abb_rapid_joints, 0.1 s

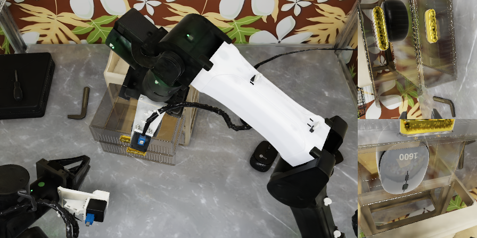R joints 58 119 143 -87 12 -113, 270 62 284, 40 25 -88, 16 93 33, 74. L joints -42 9 29 -43 -11 85, 165 199 202, 79 -46 -40, -35 19 -92, 20. Camera -125 4 779, 57 0 -82, 0 -100 0
T_ROB_R: MoveAbsJ [57.8,119.2,142.6,-87.2,12.5,-112.7], vmax, fine, tool0;
T_ROB_R: g_MoveTo 73.8;
T_ROB_L: MoveAbsJ [-41.6,9.4,28.5,-42.5,-10.7,85.1], vmax, fine, tool0;
T_ROB_L: g_MoveTo 20.1;

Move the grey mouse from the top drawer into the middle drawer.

T_ROB_R: g_MoveTo 74.2;
T_ROB_L: MoveAbsJ [-42.2,7.8,26.7,-40.7,-9.2,86.6], vmax, fine, tool0;
T_ROB_L: g_MoveTo 19.8;
